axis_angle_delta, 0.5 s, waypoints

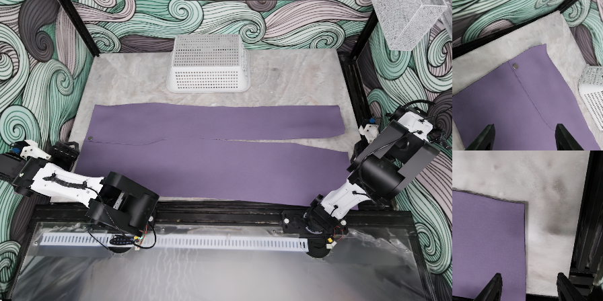R 193 -469 61, 5 11 -99, 0 -99 -11, 53. L 166 452 151, 77 13 -62, 59 -54 61, 60. Camera -183 -49 862, 46 3 -89, 2 -100 -2

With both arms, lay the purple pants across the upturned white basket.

right position: -1.1 1.0 -3.9; rotation: 0.76 0.64 0.04 4.9; gripper: 5.2
left position: 0.1 -0.1 -0.1; rotation: 0.89 -0.35 -0.30 0.5; gripper: 6.0
